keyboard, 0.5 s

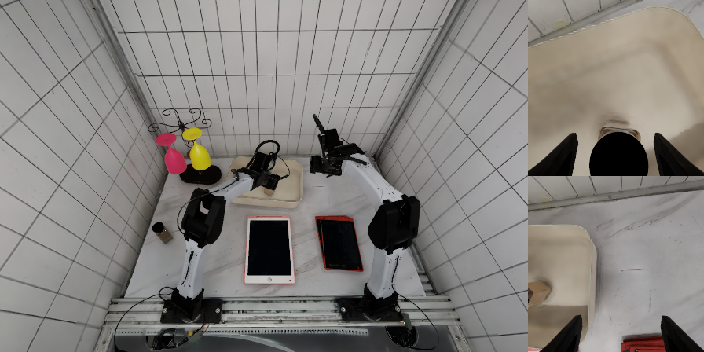R 236 691 603, 1 86 51, 99 5 -9, 71. L 18 789 629, 31 76 57, 88 -1 -47, 68. Camera 892, -1 77 63, 100 1 0

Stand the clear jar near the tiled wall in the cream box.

R> x1 L> a6 r45 s12 x1
